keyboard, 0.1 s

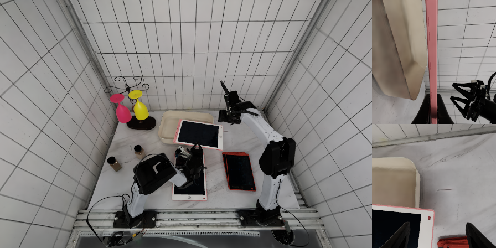R 236 693 602, 1 86 51, 99 4 -9, 71. L 60 756 470, 15 6 99, 4 -100 5, 5. Camera 892, -1 77 63, 100 1 0

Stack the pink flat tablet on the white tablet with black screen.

R> x1 L> a6 r9 s8 k1 e4 x5
